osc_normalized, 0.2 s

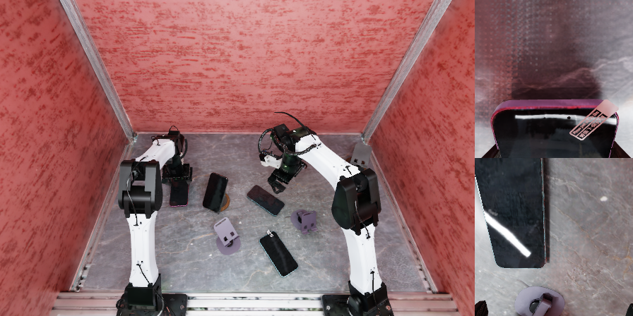R 392 -118 112, 2 1 -100, 77 -64 1, 95. L 443 291 23, 1 1 -100, 9 -100 -1, 72. Camera -120 54 881, 63 0 -78, 0 -100 0

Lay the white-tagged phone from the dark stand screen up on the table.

[0.000, 0.000, 0.000, 0.000, 0.000, 0.000, -1.00, -0.002, -0.003, 0.000, 0.000, 0.000, 0.000, 0.05]
